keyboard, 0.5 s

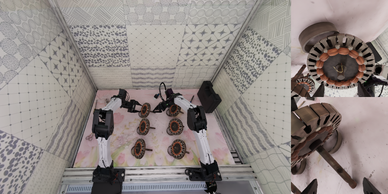R 81 856 557, -79 61 -8, 35 56 75, 62. L -49 806 539, 81 57 9, 23 -46 86, 49. Camera 906, 0 77 63, 100 0 0

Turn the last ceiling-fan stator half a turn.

R> a10 f8 s3 k1 x5 L> d6 f6 w2
